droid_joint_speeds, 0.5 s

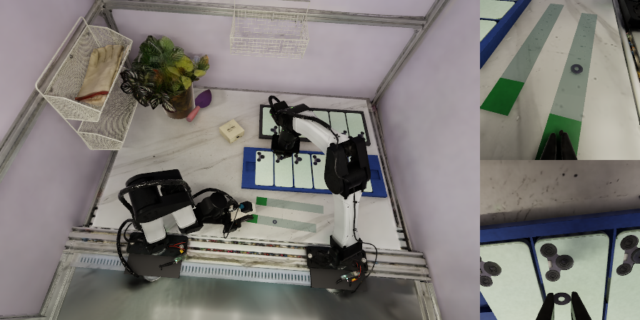R joints 27 122 99 -67 0 32, 362 -115 59, 0 0 -100, -9 -100 0, 13. L joints -60 100 9 60 17 11, 117 -3 14, 16 -86 -49, -98 -18 -1, 3. Camera -158 34 919, 49 1 -87, 7 -100 2

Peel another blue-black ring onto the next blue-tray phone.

[-0.01, 0.05, 0.06, -0.01, 0.00, -0.01, 0.93, 0.00, 0.00, 0.00, 0.00, 0.00, 0.00, 0.96]
